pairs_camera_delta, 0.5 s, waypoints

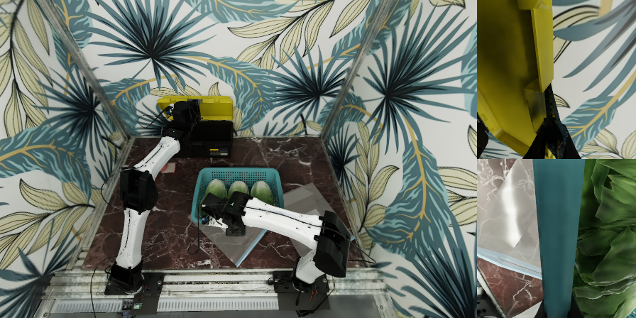R -5 236 761, 5 37 93, 1 -93 37, 12. L -195 -259 936, 11 -74 66, 1 -67 -75, 15. Camera 883, 1 -62 -79

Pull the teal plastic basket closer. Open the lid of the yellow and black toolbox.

R: position x=-2 y=-37 z=-8 rotation rx=+8.7 ry=+0.2 rz=+2.8 grip=-12 | L: position x=-7 y=-1 z=+7 rotation rx=+0.1 ry=+0.2 rz=+0.1 grip=-15
